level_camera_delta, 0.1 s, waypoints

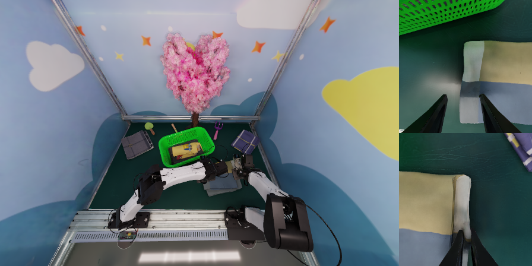R 266 775 311, 3 92 40, 98 -10 17, 10. L 38 746 274, -8 95 29, 98 3 18, 59. Camera 805, 1 76 65, 100 -1 0

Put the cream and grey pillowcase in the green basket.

R500500500499499501490 L495523498501500500501
